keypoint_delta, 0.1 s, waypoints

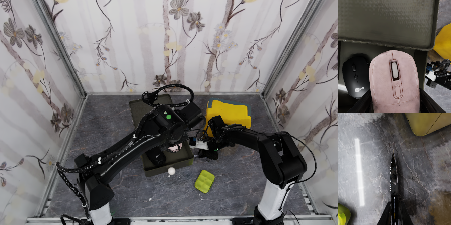R 165 862 433, -47 88 0, 9 5 99, 11. L 16 635 386, -1 91 41, 91 -16 39, 59. Camera 886, 1 78 63, 100 -1 0

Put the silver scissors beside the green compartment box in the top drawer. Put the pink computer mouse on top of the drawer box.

R499482502502502520500499497 L499493503487505491512499503
